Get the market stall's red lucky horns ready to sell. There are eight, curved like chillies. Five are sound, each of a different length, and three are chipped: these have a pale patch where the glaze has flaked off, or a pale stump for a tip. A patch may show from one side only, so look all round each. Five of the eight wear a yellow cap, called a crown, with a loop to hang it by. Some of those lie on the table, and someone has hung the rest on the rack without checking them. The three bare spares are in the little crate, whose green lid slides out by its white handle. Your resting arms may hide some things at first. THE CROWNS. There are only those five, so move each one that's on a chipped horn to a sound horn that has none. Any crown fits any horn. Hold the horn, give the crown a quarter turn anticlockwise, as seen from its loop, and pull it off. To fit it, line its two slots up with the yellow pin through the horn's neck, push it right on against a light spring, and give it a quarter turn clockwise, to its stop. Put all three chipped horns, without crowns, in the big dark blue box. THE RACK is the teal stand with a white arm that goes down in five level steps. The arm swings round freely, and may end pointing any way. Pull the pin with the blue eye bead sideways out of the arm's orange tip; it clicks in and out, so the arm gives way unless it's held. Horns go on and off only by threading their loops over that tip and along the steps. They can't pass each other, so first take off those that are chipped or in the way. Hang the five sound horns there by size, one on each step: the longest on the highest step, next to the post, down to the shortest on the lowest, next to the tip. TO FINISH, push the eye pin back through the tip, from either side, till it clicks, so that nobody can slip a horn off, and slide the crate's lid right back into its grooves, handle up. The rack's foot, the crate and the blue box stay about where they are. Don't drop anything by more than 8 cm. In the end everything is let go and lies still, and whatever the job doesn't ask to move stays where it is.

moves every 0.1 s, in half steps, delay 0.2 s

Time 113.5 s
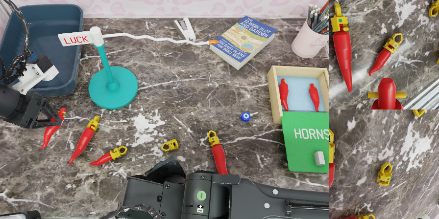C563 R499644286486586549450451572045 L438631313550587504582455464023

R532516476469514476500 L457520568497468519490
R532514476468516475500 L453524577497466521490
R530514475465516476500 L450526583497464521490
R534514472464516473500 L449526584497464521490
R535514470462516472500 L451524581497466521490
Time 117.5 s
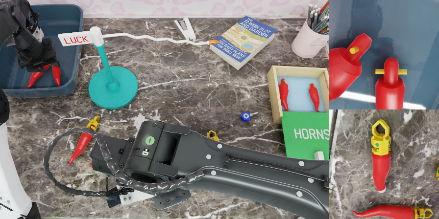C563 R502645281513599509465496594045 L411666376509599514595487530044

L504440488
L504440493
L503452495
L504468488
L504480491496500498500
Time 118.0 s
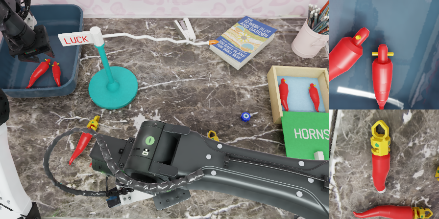C563 R502645281513599509465496594045 L411656376509599514595487530044

L502482496498500499500
L501478503503500499500
L500474509506500501500
L500474509506500501500
L501478507
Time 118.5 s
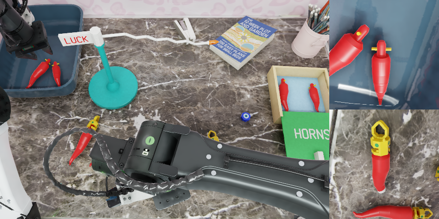C563 R502645281513599509465496594045 L411652376509599514594487530044

L502480505
L502486501
L501490498
L501490498
L500490500
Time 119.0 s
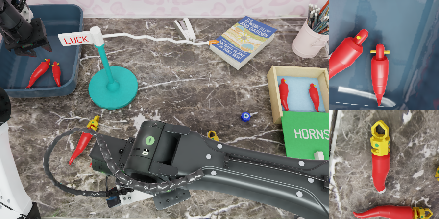C563 R502645281513599509465496594045 L411650377508598516594487530044

L500490500
L502490501
L502492501
hold
hold
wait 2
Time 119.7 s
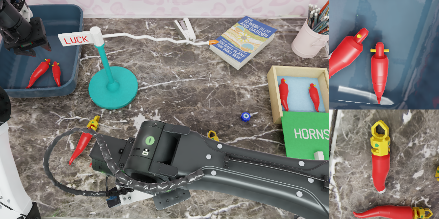C563 R502645281513599509465496594045 L411649377508598516594487530044

R494516499496500498500
R487534496491498496500
R480562495482496491500
R479586494476494486500
R480584495478494487500
R481580493478496487500
R479574492479496488500
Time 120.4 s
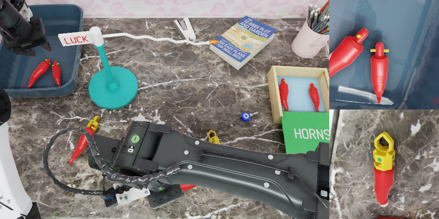C563 R499654281518598502465505594045 L411649377508598516594487530044

R486552493485496490500
R490552493487496491500
R495546493489496495500
R496538496491498496500
R501540494493498496500
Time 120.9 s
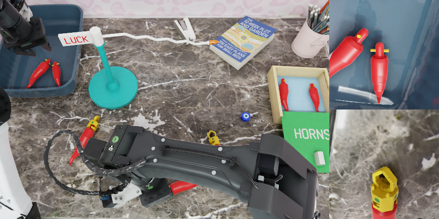C563 R496666281525597494465515592045 L411649377508598516594487530044

R505540494493498496500
R509540491494498495500
R516542490493498492500
R521540488494498490500
R525536486494498490500
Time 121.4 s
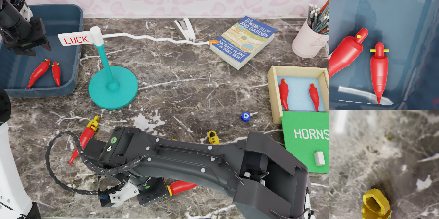C563 R494671282524597492464516592045 L411649377508598516594487530044

R525532486494498490500
R528532485494498490500
R525528486494498490500
R522524486494498490500
R519518489493498492500
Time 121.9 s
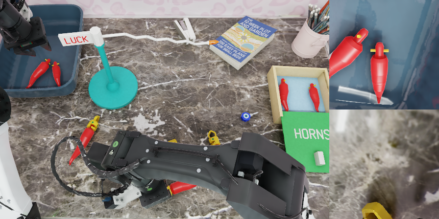C563 R496674281525596492465517592045 L411649377508598516594487530044

R519516489493498492500
R520516487494498490500
R520516487494498490500
R517514488495498491500
R513508491496500494500
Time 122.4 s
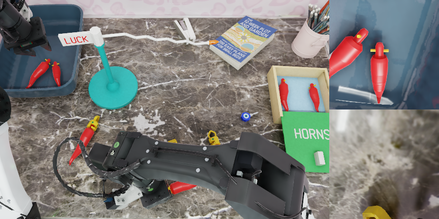C563 R497676281526596491465518592045 L411649377508598516594487530044

R509502495
R509502495
R509502495
R507502495
R507502495
R507502495
R507502495
R509502495
R509502495
R509502495
R507502495497500496460
R509502495497500496460
R504500497499500497474
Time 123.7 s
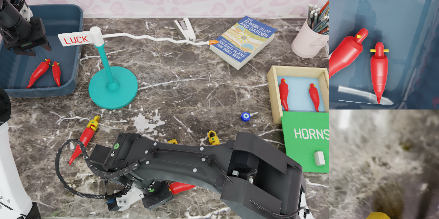C563 R498677280528595490465520591036 L411649377508598516594487530044

R500500500500500500474
R500500500500500500474
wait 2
R504478497499498497490
R510454494497498496490
R499428506493502510490 L511492496514506494500
R483406521492506525490 L522484491528512489500
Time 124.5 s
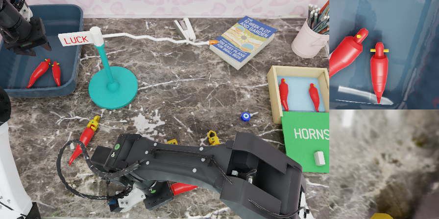C563 R500677279531594488466523591026 L411649377508598516594487530044

R472404533494508539490 L533476465536516486500
R471408541495510547490 L535458461546520485500
R472418539497510547490 L537454460548520484500
R473442527497504537490 L527466486539516488500
R474450525498504535490 L522478482535514488500
